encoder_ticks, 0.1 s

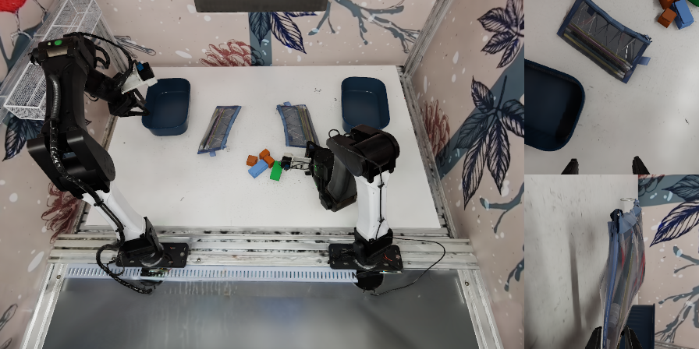R joints 28 117 18 82 17 -79, 365 -170 39, 94 16 -30, 31 -5 95, 15. L joints 16 102 109 -89 30 81, 353 318 253, 24 -44 -86, -92 -40 -5, 37. Camera -198 -36 882, 47 3 -88, 1 -100 -2
2370,3378,2251,2981,2242,1146,15,2226,3208,3285,1035,2394,2975,37

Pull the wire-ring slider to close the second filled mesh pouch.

2370,3381,2255,2982,2240,1145,0,2226,3208,3285,1035,2394,2975,36
